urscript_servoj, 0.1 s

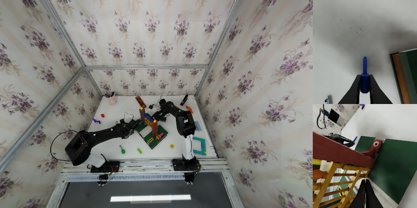R joints 20 121 91 -54 -55 -34, 340 -32 105, -22 79 -57, 76 -22 -61, 0. L joints -41 88 48 -39 -26 -67, 256 180 48, 42 23 -88, 48 -88 0, 16. Camera -128 -71 883, 65 -1 -76, -2 -100 0
servoj([0.3455, 2.1173, 1.5815, -0.9430, -0.9566, -0.6017]) # right
rq_move(255) # right
servoj([-0.7200, 1.5334, 0.8313, -0.6842, -0.4584, -1.1774]) # left
rq_move(206) # left

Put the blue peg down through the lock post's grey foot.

servoj([-0.7165, 1.5275, 0.8366, -0.7047, -0.4485, -1.1744]) # left
rq_move(255) # left
